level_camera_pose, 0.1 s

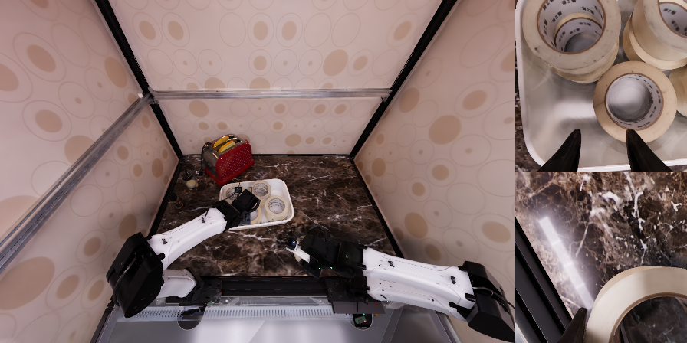R 182 742 155, -33 93 18, 47 -1 88, 27. L -77 690 325, -1 88 47, 100 0 2, 46. Camera 797, 0 77 64, 100 0 0
R545685289467593518547499588027 L481673331499588547600500502046

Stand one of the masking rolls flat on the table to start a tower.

R541682290459589521544500590008 L480672331498589546600500503045
